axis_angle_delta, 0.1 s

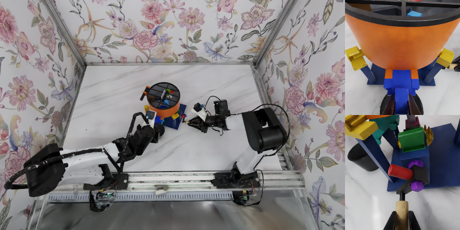R 284 -101 46, 17 86 -47, 91 -32 -26, 14. L 239 79 126, 83 -32 -46, -35 -94 2, 14. Camera -159 4 903, 50 -1 -87, -1 -100 0

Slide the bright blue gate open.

right position: -0.7 0.1 0.7; rotation: -0.72 -0.17 -0.67 1.1; gripper: 0.0
left position: -0.1 0.0 -0.3; rotation: 0.60 0.77 -0.24 1.1; gripper: 1.1
